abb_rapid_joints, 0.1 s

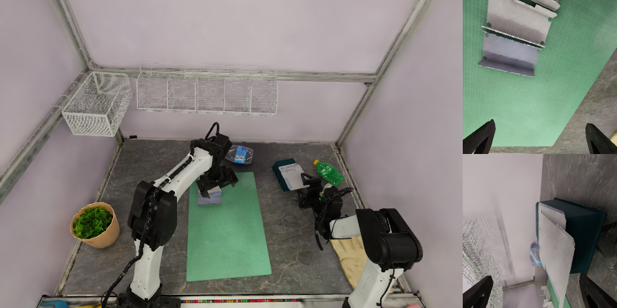R joints 7 112 40 56 -12 88, 473 -212 93, 91 32 -26, -25 -8 -96, 92. L joints -23 115 103 -69 8 -52, 378 122 139, 7 -20 -98, 47 -86 21, 92. Camera -95 85 881, 66 1 -75, 7 -100 6
T_ROB_R: MoveAbsJ [6.7,111.8,39.9,56.3,-12.0,87.7], vmax, fine, tool0;
T_ROB_R: g_MoveTo 91.8;
T_ROB_L: MoveAbsJ [-22.7,114.5,102.9,-69.1,8.2,-51.7], vmax, fine, tool0;
T_ROB_L: g_MoveTo 92.0;

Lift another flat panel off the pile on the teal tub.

T_ROB_R: MoveAbsJ [6.7,111.6,39.6,56.5,-12.0,87.7], vmax, fine, tool0;
T_ROB_R: g_MoveTo 92.0;
T_ROB_L: MoveAbsJ [-25.3,110.1,103.0,-66.8,12.0,-60.6], vmax, fine, tool0;
T_ROB_L: g_MoveTo 92.4;
